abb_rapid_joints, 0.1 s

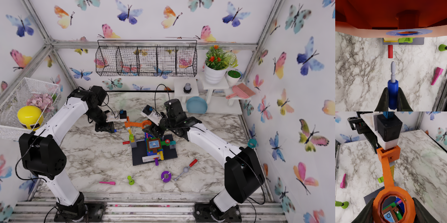R joints 34 91 70 -17 -31 -22, 318 14 237, 27 81 -51, 95 -32 0, 50. L joints -11 104 97 -79 16 66, 327 195 185, 1 -28 -96, -98 -20 5, 14. Camera -125 -75 881, 63 -1 -77, 0 -100 1
T_ROB_R: MoveAbsJ [33.9,90.6,70.3,-17.3,-31.4,-22.5], vmax, fine, tool0;
T_ROB_R: g_MoveTo 50.1;
T_ROB_L: MoveAbsJ [-11.1,103.5,96.6,-79.2,15.9,65.8], vmax, fine, tool0;
T_ROB_L: g_MoveTo 13.5;

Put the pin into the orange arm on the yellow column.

T_ROB_R: MoveAbsJ [33.9,90.6,70.3,-17.3,-31.5,-22.5], vmax, fine, tool0;
T_ROB_R: g_MoveTo 7.7;
T_ROB_L: MoveAbsJ [-11.2,103.5,96.6,-79.6,16.0,65.6], vmax, fine, tool0;
T_ROB_L: g_MoveTo 0.0;
